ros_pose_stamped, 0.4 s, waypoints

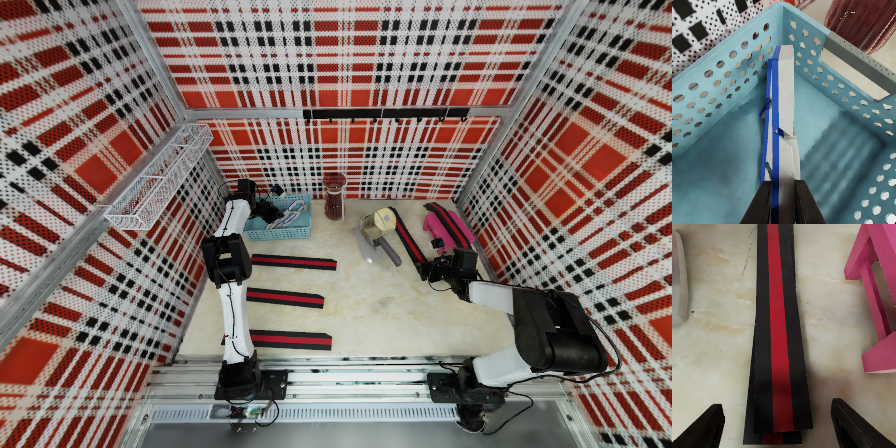R 385 -287 45, 72 21 -66, 28 -96 0, 76. L 598 312 87, 47 -47 -74, -69 -73 3, 15. Camera -43 58 798, 64 1 -77, 1 -100 0
right_pose: {position: {x: 0.3855, y: -0.2867, z: 0.0450}, orientation: {x: -0.901, y: -0.127, z: -0.410, w: 0.058}}
right_gripper: {position: 0.0758}
left_pose: {position: {x: 0.5975, y: 0.3123, z: 0.0871}, orientation: {x: 0.870, y: -0.341, z: 0.327, w: 0.145}}
left_gripper: {position: 0.0150}

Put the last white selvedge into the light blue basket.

right_pose: {position: {x: 0.3856, y: -0.2865, z: 0.0449}, orientation: {x: -0.901, y: -0.127, z: -0.410, w: 0.058}}
right_gripper: {position: 0.0757}
left_pose: {position: {x: 0.5966, y: 0.3204, z: 0.0778}, orientation: {x: 0.881, y: -0.334, z: 0.311, w: 0.126}}
left_gripper: {position: 0.0000}
